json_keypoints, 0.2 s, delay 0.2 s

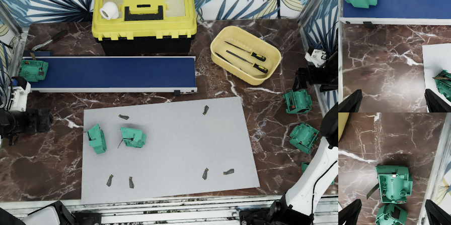R 406 -464 90, -1 8 -100, 1 -100 -8, 92. L 289 395 144, 42 -1 -91, 0 -100 1, 92. Camera -4 6 871, 39 -1 -92, -2 -100 0
{"right": {"points": [408.0, -473.7, 209.5, 405.5, -408.1, 94.5, 407.2, -519.8, 85.3]}, "left": {"points": [238.5, 396.2, 252.3, 289.0, 338.4, 144.4, 289.3, 450.7, 142.8]}}

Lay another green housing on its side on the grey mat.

{"right": {"points": [407.8, -481.7, 204.7, 398.4, -413.9, 91.1, 400.6, -526.1, 80.0]}, "left": {"points": [238.3, 396.3, 252.3, 288.8, 338.6, 144.2, 289.0, 451.1, 142.8]}}
